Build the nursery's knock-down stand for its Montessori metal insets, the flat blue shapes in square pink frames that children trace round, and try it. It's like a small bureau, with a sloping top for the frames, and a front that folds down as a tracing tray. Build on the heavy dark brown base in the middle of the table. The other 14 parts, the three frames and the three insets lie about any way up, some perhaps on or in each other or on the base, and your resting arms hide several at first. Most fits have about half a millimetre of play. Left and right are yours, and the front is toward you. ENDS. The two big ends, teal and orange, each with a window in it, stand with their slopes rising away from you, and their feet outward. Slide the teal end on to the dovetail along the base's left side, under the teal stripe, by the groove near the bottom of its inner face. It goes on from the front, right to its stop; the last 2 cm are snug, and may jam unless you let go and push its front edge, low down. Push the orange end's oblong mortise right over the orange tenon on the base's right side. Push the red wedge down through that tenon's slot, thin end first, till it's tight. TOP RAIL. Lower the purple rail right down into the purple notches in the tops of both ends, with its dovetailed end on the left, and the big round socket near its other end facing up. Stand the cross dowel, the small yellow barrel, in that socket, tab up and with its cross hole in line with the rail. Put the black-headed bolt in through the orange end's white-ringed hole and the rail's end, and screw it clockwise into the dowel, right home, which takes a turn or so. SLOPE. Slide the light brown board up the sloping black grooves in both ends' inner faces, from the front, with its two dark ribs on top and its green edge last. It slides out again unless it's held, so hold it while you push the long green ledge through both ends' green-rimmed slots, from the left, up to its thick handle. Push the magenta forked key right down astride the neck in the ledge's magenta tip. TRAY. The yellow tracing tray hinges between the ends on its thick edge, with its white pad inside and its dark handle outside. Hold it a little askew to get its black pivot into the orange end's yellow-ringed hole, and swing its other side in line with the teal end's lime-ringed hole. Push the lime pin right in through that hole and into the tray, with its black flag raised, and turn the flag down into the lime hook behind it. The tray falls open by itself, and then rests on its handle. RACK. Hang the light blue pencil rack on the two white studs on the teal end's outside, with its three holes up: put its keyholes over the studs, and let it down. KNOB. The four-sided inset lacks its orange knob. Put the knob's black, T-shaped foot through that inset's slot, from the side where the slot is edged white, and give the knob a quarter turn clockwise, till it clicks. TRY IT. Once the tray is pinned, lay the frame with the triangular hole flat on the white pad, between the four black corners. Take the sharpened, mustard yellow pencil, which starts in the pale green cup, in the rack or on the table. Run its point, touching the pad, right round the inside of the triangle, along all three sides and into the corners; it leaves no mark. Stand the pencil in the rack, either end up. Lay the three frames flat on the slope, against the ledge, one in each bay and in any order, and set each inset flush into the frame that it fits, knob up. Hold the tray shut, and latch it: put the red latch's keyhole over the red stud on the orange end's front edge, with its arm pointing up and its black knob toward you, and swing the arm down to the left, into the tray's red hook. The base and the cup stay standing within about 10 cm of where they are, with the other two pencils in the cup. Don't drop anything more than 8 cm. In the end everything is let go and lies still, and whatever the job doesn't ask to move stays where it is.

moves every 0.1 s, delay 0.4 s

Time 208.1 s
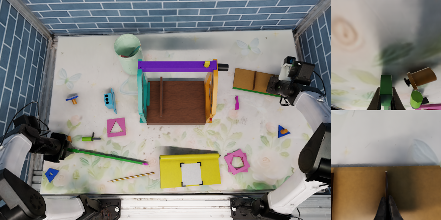C575 R612711339510586550598500480003 L403711268525597496519499598014

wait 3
R503481500500502499498 L501485500
R505463500501505498498 L502470500500498500490
R501452486500512492498 L494454499498494505490
R496441473501519487498 L488443497497490510490
R491428467506524482498 L483439500499488513490
R490425463509527480498 L482441502499487513490
R496427460513530479498 L485448512502493510490
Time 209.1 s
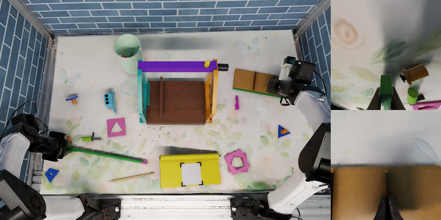C575 R612707336514588546597497477003 L401703271522598499516498599014

R501429457516531479498 L487453521504500507490
R505431450519531479498 L490457531507507505490
R507430446522531479498 L491461537508512504490
R507430443526530480498 L494467546513514501490
